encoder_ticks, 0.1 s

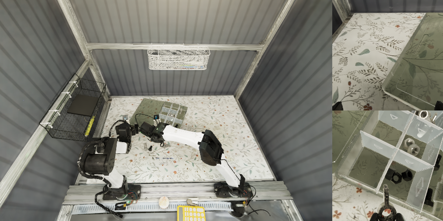R joints 62 133 115 -56 37 50, 329 95 99, 62 -9 -78, 6 -98 16, 18. L joints -2 93 25 43 -13 0, 399 326 81, 89 19 -42, 16 -98 -9, 94. Camera -129 71 877, 63 -1 -77, -2 -100 0
2749,3564,3360,1408,2469,2614,18,2022,3106,2332,2540,1902,2045,94

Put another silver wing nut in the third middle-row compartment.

2704,3556,3393,1392,2447,2576,0,2022,3106,2332,2540,1902,2045,94
